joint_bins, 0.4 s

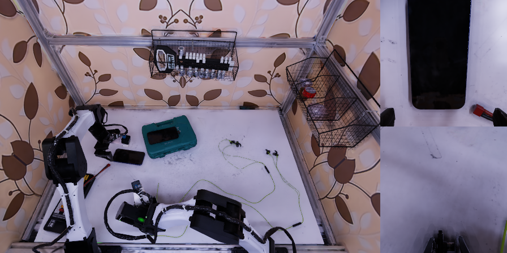R joints 77 125 77 -12 37 43, 203 147 14, 68 26 -69, 39 -92 3, 15. L joints 6 129 110 -77 14 103, 418 306 61, -6 -24 -97, -99 12 3, 92. Camera -118 -47 890, 64 0 -77, 1 -100 0

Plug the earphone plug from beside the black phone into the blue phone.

128 128 126 131 128 127 24 128 128 127 128 128 128 254
